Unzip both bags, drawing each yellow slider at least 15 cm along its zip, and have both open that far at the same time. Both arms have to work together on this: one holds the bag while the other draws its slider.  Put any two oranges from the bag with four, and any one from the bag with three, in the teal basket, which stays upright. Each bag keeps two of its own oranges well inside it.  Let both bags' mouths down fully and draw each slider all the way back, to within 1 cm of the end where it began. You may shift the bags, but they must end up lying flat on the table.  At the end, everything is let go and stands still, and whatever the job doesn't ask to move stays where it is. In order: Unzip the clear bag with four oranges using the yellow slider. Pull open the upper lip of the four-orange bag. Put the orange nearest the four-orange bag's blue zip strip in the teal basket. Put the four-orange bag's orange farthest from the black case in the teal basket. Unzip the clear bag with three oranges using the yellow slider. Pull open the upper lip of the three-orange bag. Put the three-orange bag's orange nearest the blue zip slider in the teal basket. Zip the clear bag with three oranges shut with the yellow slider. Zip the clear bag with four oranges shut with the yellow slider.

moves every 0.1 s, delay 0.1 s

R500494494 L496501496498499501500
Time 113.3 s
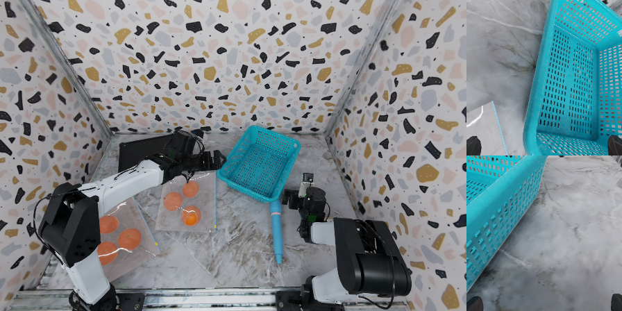C550 R571685361508547588600498492096 L488660376555562555582449475096

R501489488 L493501491497497502500
R502478478 L487501484494495503500
R503473471 L482498477492493503500
R503475467 L480492475493493503500
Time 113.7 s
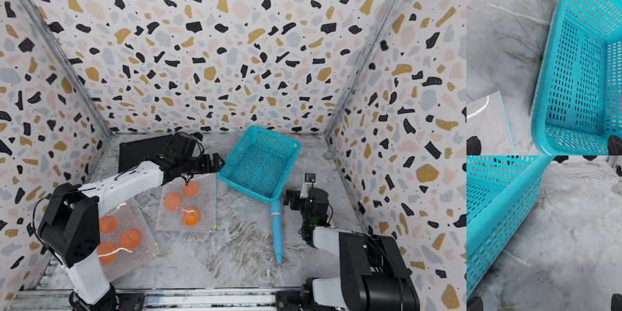C550 R572677357509543590600498491096 L485664372551568552585451481096

R502480465496499500460 L479489474493492503460
R501487462493499501460 L478491473492491504460
R501489460491498501460 L477496471490491504460
R500499469491498501460 L482498477492493504470
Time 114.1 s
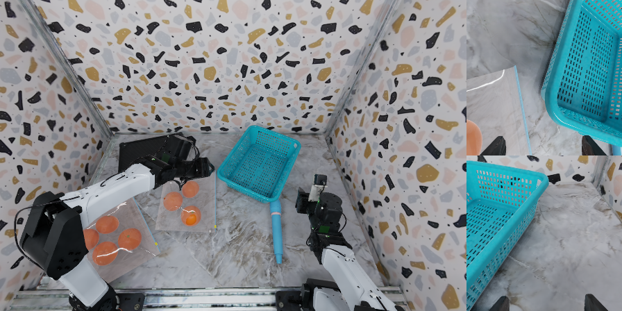C550 R573665347510539592600499490047 L479662364545574550588453491047

R499497471491498501466 L481499476492492504480
R498488471492498500486 L480499474491492504494
R500478467494498500500 L476499470490491505500
R500478476497498500500 L481496477493493504500
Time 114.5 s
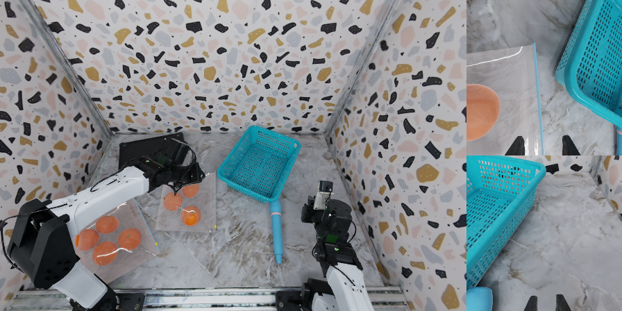C550 R574661337509543590600499490014 L474663357539580546590456501027

R491484484495496501500 L478497474492491504500
R482491490492493501500 L474499468489490505500
R482492493494493501500 L476500470490491505500
R476492503496493501500 L476499470490491506500
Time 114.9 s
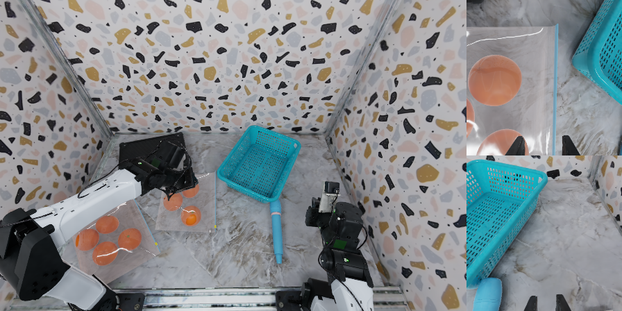C550 R571655333505545589600499495014 L468663350532585541591460512027

R470496513497493501500 L476500470490491506500
R464497520497492501500 L474502467488490506500
R466496522499495501500 L472502465488490506500
R467490522503497501500 L472501466488490507500
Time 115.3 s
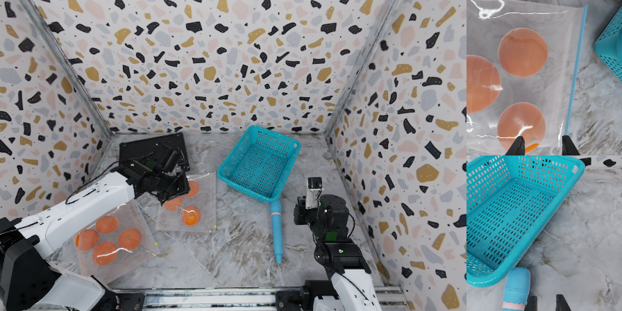C550 R558659337493554584600500509014 L462663342525590535591466523027

R466485523505497501500 L471502466488490507500
R478482519507500501500 L477501474491492506500
R477482518507501502500 L478502474491491506500
R471486515506500502500 L479503474490491506500
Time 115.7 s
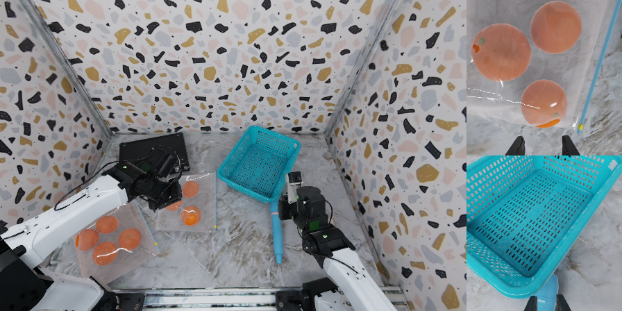C550 R548662341488557581599499515014 L456664335519594527591473532027

R462486516507497502500 L478504472489490507500
R472486514506499502500 L481503477491492506500
R473486512507500502500 L483504477490491506500
R469485510507500503500 L483505477490491506500
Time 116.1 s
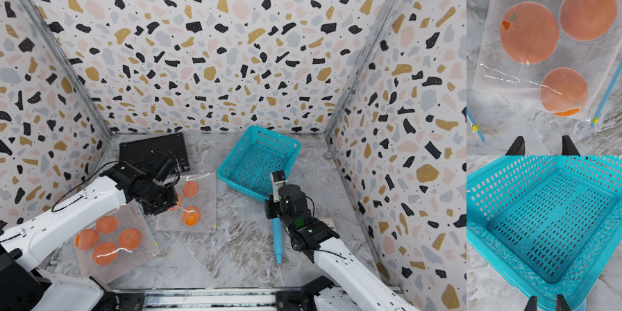C550 R537663342483557580598499521014 L452665329513597520589480541027

R459487509507498503500 L483506476488490507500
R470487509506500503500 L485505480490491507500
R471487507506501503500 L486506480490491507500
R468487505507500503500 L487508480489491507500
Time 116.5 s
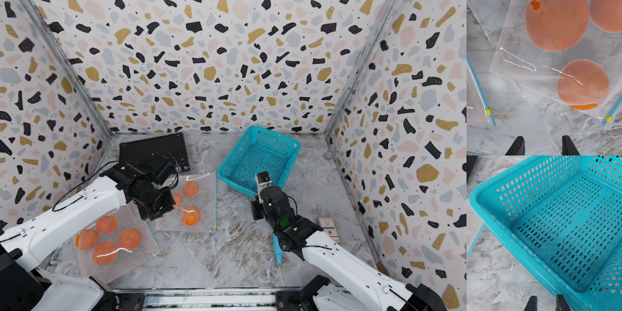C550 R525665342478557579596498528014 L450666325508599512586487549027

R461490503507499503500 L487509479488491508500
R470490503506500504500 L488508482489493507500
R471490501506501504500 L490506484491494506500
R468489499506500505500 L491504486492495506500
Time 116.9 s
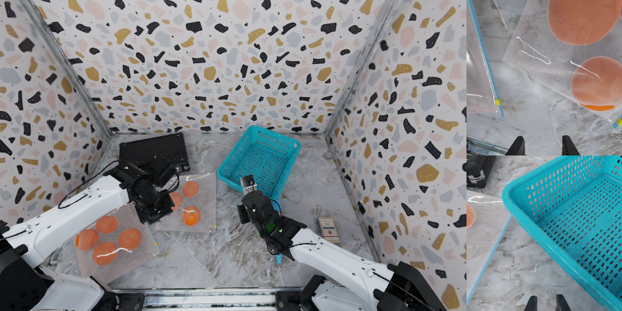C550 R514667340474556579594497533014 L448668322504600506583494555027

R461491496506499504500 L491504486492496505500
R469491498506500504500 L492504488493497505500
R471491496506500505500 L494502490495498504500
R469491494506500505500 L494501491496498503500
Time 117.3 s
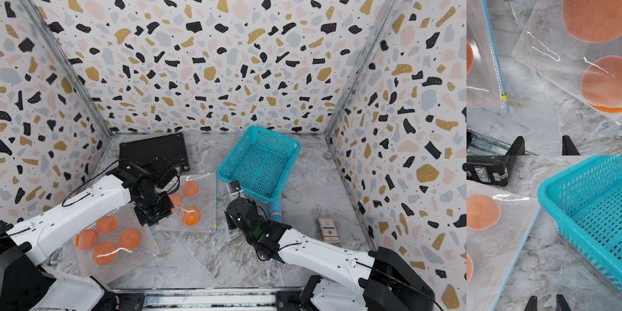C550 R503669336470555578592496538014 L447669320502600502582497558027

R463493490506499505500 L495501492496498503500
R470492493505500505500 L495501492496499503500
R473492491505501505500 L495501492496499503500
R471493488506501505500 L495501493497499503500
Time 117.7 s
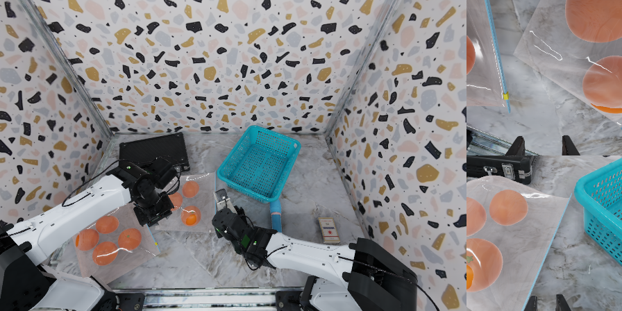C550 R493671331465553577590496543014 L447669319501600501581499559027

R466495484506499505500 L497501496498499502500
R473495488505500505500 L498500498
R475494488505501506500
R473493485505501506500
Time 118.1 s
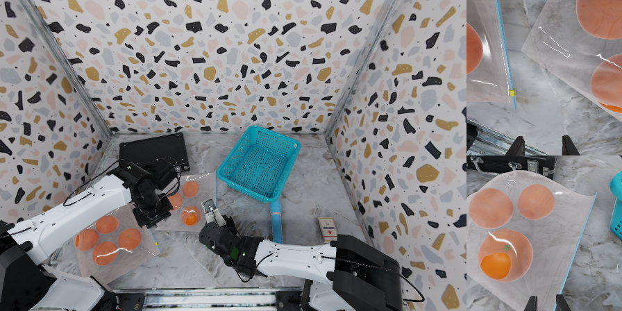C550 R485673324461551576588496548014 L446670318500600499581501559027

R469496479505499506500
R475496483504500505500
R478496483505501506500
R477496480505501506500
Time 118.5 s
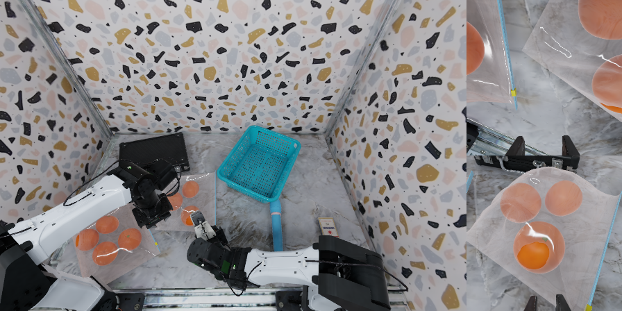C550 R476675316456549575585496553014 L446670318499600499581501559027

R474498475505499506500
R479497480504500506500
R482496483504501506500
R484495485504502507500
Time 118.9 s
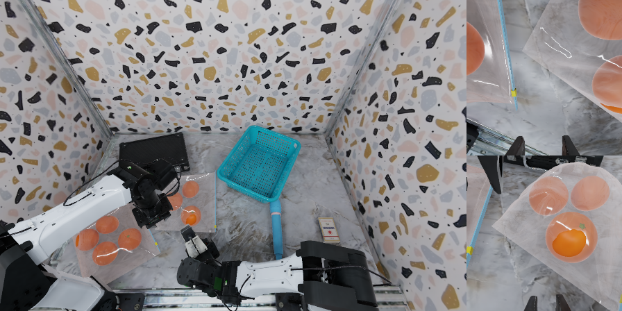C550 R470678306451547574582495557014 L446670318499600499581501559027

R484496484504501506500
R486497484503501506500
R489496488503502505500
R490494493502502505500
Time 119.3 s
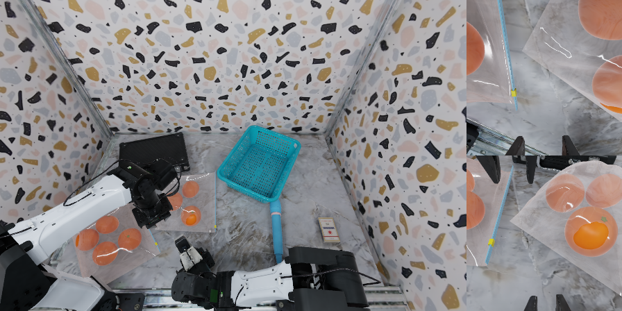C550 R466680300448544573580496559014 L446670318499600499581501559027

R492494495502502505500
R493495495502502504500
R493496494502502504500
R493496494502502503500
